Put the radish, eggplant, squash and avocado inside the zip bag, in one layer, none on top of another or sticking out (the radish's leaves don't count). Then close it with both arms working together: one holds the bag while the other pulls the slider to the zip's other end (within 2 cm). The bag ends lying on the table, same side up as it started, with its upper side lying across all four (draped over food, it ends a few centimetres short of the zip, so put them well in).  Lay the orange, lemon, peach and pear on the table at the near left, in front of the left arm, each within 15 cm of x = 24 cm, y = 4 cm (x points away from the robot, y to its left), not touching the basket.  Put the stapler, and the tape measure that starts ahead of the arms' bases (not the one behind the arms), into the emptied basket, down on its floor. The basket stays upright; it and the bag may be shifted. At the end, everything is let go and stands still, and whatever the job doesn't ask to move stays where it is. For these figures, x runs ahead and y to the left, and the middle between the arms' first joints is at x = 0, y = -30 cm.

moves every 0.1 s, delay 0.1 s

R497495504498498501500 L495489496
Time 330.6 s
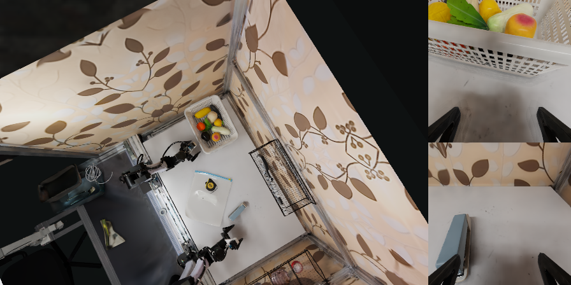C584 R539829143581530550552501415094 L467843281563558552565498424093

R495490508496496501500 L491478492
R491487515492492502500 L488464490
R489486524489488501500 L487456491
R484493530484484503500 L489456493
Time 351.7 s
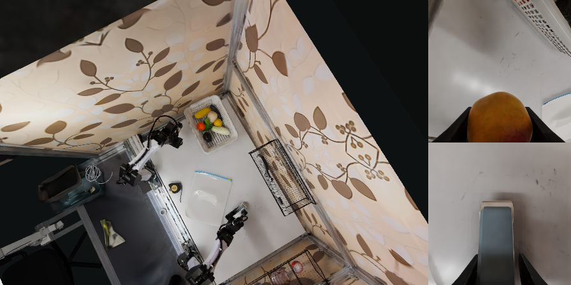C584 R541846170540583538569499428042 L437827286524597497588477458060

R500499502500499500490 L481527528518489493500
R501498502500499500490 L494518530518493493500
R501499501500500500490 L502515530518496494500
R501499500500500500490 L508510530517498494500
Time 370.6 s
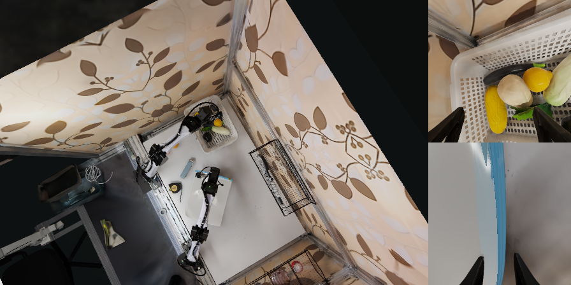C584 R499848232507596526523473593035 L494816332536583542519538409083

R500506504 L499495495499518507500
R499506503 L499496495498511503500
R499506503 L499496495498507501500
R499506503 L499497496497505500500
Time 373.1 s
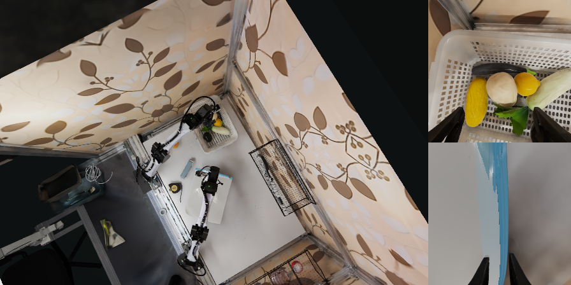C584 R500849236508595530524469592020 L493819331536587534567501426083

R499508492496500501490 L501539503479458486500
R498508490496500501492 L503551503485473493500
R498507489495500501494 L507555506491485497500
R498506488495500501495 L511552509495492499500
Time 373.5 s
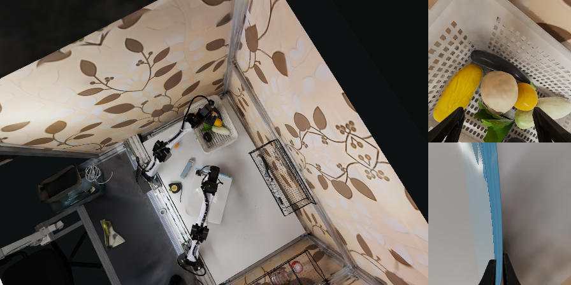C584 R500849237509594532524467591006 L493831332532590531587484454083

R498505488495500501495 L512539510498495498500
R498505488495500501500 L513529511500497498500
R498505488495500501500 L512519508
R498504488495500501505 L511521504
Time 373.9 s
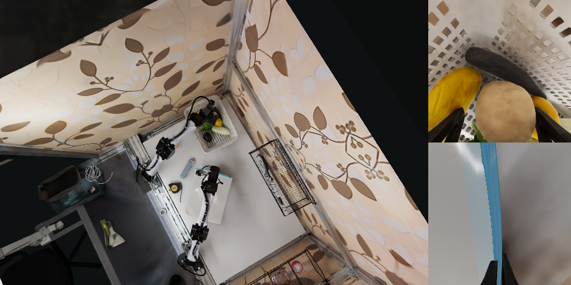C584 R500849237509594532524467591005 L496840336533589531589482458083

R498505488495500501500 L506517500
R498505488495500501500 L503514498
R498504488495500501500 L501513496499500502495
R498504488495500501500 L501513496499500502495
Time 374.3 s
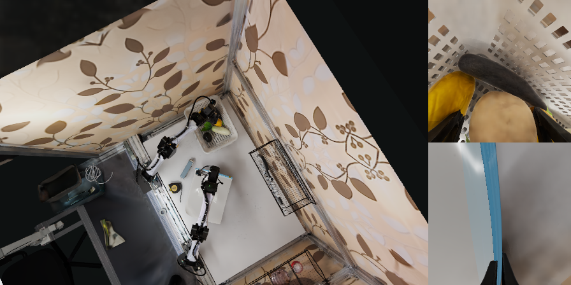C584 R500849237509594532524467591005 L497841336534589531589481458082

R498504488495500501500 L501513496499500502490
R498504488495500501500 L500512496499500502490
R498504488495500501500 L500511496499500502490
R498504488495500501500 L498509496499500502490
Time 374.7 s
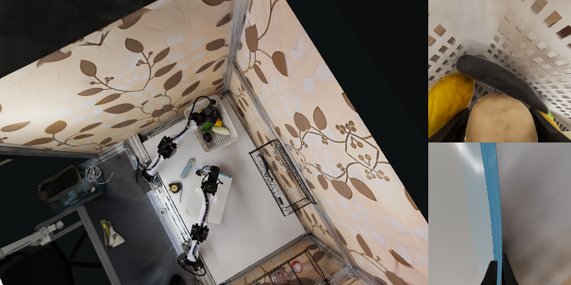C584 R500849237509594532524467591005 L498842337534588532589480458069

R498504488495500501500 L497508497498500503490
R498505488494500501500 L496507497499500503490
R498505488495500501500 L496507498499500503490
R498504488495500501500 L496506498499500503490
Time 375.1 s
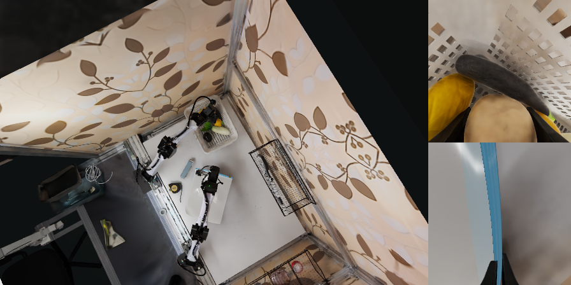C584 R500849237509594532524467591005 L498843337534588532589480458065

R498504488495500501500 L496506498499500502495
R498505488494500501500 L496506498499500502495
R498504488495500501500 L496506498499500502495
R498504488495500501500 L497505498499500502505
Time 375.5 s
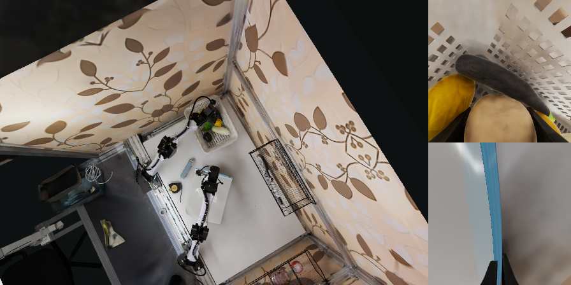C584 R500849237509594532524467591005 L497843337534588532589481458065

R498504488495500501500 L497505498
R498505488494500501500 L497505498
R498505488494500501500 L497505498
R498504488495500501500 L497505498
R498504488495500501500 L497505498
R498505488494500501500 L497504498
R498505488494500501500 L497504498
R498504488495500501500 L497504498
R498504488495500501500 L497504498
R498505488494500501500 L497504498
R501493483494500501500 L495491496
R504482478495501501500 L492479493
R509463469495502501500 L491458492501500500500
R514444460496503501500 L490436492503500497500
R518426457501504499500 L491408492508500492500
R525408462509505497500 L496383494513501485500
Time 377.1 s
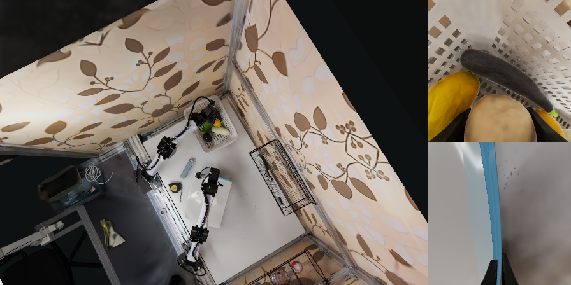C584 R500848226506598520527479594005 L493841333528592528590485460065

R528394469519505494500 L495371488516501481500
R527390473525505492500 L490368480518502479500
R524394473528504490500 L477392462513502484500
R523398476531504489500 L470416450508503488500
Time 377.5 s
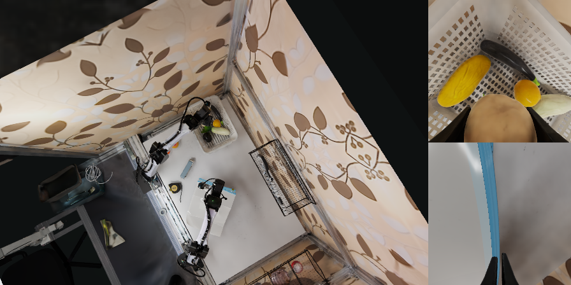C584 R506828211510596526532472590005 L484820325531589533590484459065

R518401478534503487500 L465436441504503492500
R514402478535502486500 L460447436502503494500
R509403478537501485500 L457451434502503493500
R506403479538500484500 L456452434503502492500
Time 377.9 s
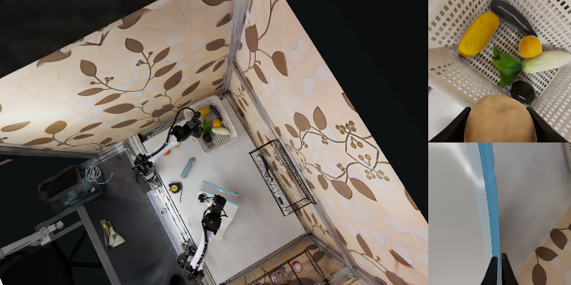C584 R508811198518589543533454582005 L467815302525593526589488456065

R502406477539500484500 L459455438505502489500
R499407475539500484500 L463461442506503488500
R496409473540500483500 L466473446506504487500
R494410471540500483500 L468483448506505486500
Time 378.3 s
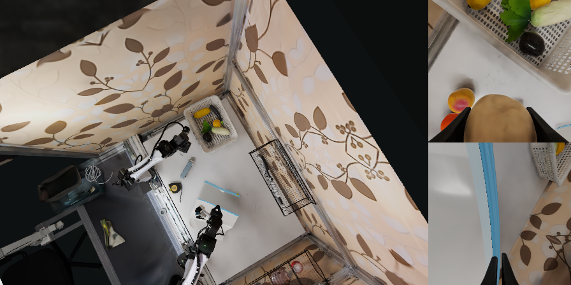C584 R505798186525575561529434569005 L450812280524594523587490452065

R491413468540499482500 L470493450506505486500
R489414466540499482500 L472498452506506486500
R487418462539499482500 L480510461506505486500
R485420460538499482500 L486522469505504486500
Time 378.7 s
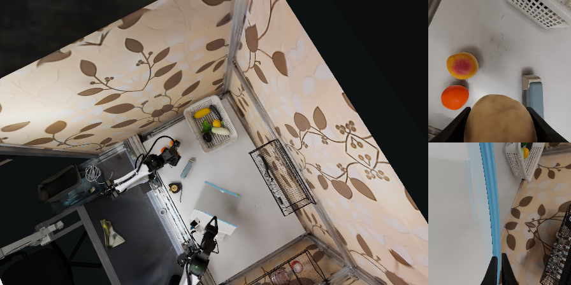C584 R501787173532555577523417550005 L435820262526594522583490445065

R485425461535499483500 L500528485505501485500
R485431463533499484500 L514525500505499484500
R487437469529499485500 L527514510506498481500
R488441473526499486500 L533506514507498480500
